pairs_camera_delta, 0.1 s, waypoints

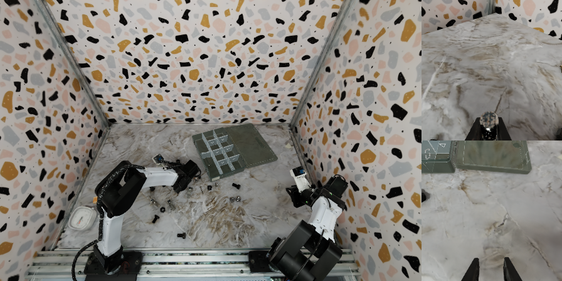R 338 205 829, -25 -7 97, 94 -26 23, 25. L -244 135 941, -67 -24 70, 68 -58 45, 15. Camera 883, 1 -65 -76

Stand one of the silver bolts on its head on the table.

R: position x=-1 y=+0 z=+0 rotation rx=-0.1 ry=-0.4 rz=-0.3 grip=-1 | L: position x=-11 y=-1 z=+30 rotation rx=+2.0 ry=-3.2 rz=+4.3 grip=-15
